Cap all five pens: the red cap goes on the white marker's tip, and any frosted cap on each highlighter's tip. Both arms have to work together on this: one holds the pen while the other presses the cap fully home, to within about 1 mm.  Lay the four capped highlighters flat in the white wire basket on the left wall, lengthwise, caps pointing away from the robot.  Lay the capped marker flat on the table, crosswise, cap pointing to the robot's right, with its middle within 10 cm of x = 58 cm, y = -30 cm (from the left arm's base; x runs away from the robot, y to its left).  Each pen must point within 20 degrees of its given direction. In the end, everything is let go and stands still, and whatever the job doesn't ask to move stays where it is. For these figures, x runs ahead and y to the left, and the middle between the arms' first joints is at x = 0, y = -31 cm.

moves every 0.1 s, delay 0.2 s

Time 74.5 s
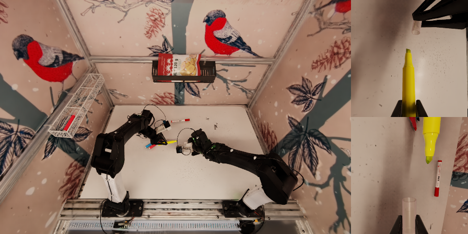C550 R517692362463569563487429570015 L489688359570571490524464410014

R494480506506501506490 L503489501503500498490
R497485504504500504490 L501492501
R498489502503500503490 L500494501
R499494501 L500498502
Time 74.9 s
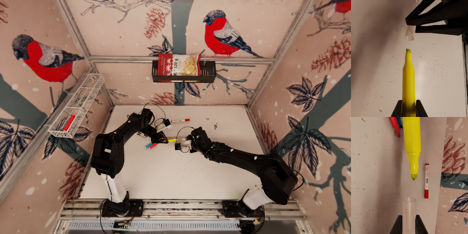C550 R514687365460562567492425565015 L490684360573568491522464409014

L499500501
hold
R501502499
R501502499
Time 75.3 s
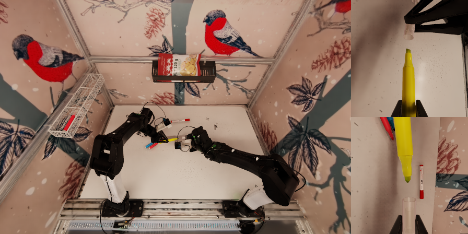C550 R514684366459560569494423564015 L490683360573568492522465409014

R499501497 L501501499
R497501496499499499490 L502501498500501500490
R495501494499498499490 L504501497
R494501493499497499490 L504501497500502500490
R494501493 L505501497
R494502492499497499490 L504501497500502500490
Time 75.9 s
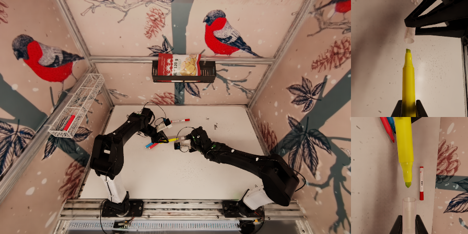C550 R513684365458560568493423563015 L491683359573568491522465409014

R493502492499497499490 L505501496
R493502492499497499490 L505502496500502501490
R492501491499496499490 L505502496500503501490
R491501490499495499490 L506502495500503501490
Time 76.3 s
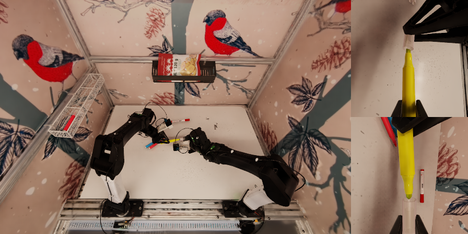C550 R511684363457560568492423563015 L492683359573568490521465409014

R489501489499494499490 L508501495500503500490
R488501489499493499490 L509501495501504500490
R480496486500491503490 L513498496502504497490
R472492483500488506490 L517494498504505495490
